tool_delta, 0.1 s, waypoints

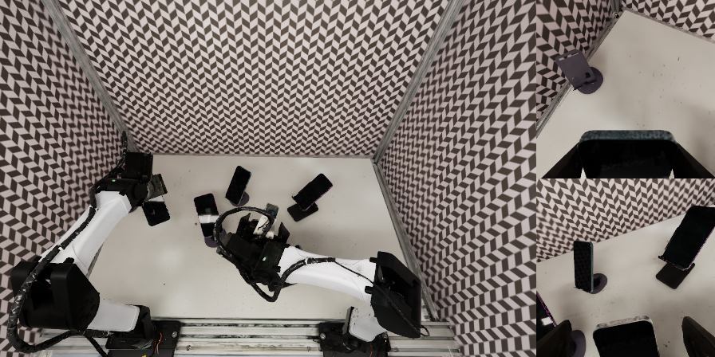R -4 663 367, 12 39 91, 95 21 -22, 97. L -394 662 486, -33 75 57, 89 4 46, 71. Camera 869, 1 78 63, 100 -1 0

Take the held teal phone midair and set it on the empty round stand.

R537541524484489508501 L542469534502505498489
